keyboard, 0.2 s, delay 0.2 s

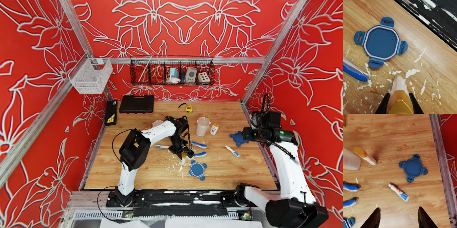R 413 642 400, 6 82 56, 99 0 -11, 51. L 63 786 335, 31 87 -39, -76 -2 -65, 24. Camera 873, 0 76 65, 100 0 0

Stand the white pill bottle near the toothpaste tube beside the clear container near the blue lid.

L> d13 r26 w34 i1 q14 j1 x10
